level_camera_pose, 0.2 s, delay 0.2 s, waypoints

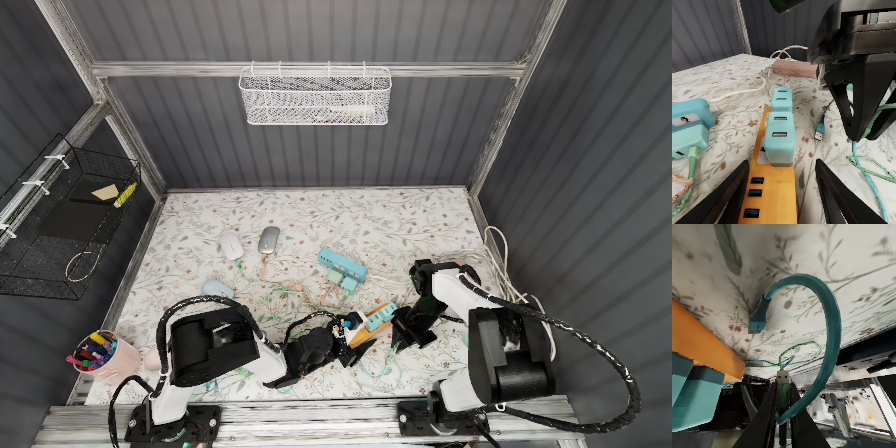R 148 820 274, -41 85 -32, 55 -5 -84, 14. L 68 839 321, 79 32 52, 54 1 -84, 69. Camera 885, 0 78 63, 100 0 0
R537705318459585468555495416014 L517710330579532552554501416069

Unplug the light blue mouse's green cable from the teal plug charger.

R537712320459587473555500417036 L512706330576542550554500416080
